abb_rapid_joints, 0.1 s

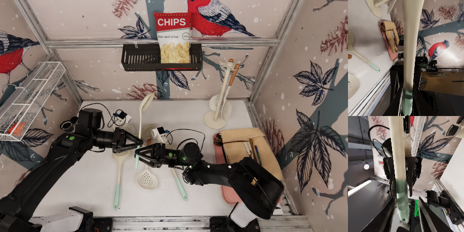R joints 49 90 37 71 -41 92, 191 72 291, -1 97 24, 16 24 -96, 46. L joints -17 69 62 -34 67 -40, 227 73 304, 2 -96 -27, -18 -27 94, 16. Camera -113 -56 874, 64 0 -77, -1 -100 0
T_ROB_R: MoveAbsJ [49.0,90.1,36.7,71.1,-40.6,92.3], vmax, fine, tool0;
T_ROB_R: g_MoveTo 45.6;
T_ROB_L: MoveAbsJ [-16.9,69.1,61.6,-34.0,66.6,-39.8], vmax, fine, tool0;
T_ROB_L: g_MoveTo 15.6;

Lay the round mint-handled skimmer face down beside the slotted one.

T_ROB_R: MoveAbsJ [47.5,89.0,34.8,73.0,-42.1,93.1], vmax, fine, tool0;
T_ROB_R: g_MoveTo 46.4;
T_ROB_L: MoveAbsJ [-14.7,70.0,63.0,-39.5,68.5,-35.2], vmax, fine, tool0;
T_ROB_L: g_MoveTo 0.4;
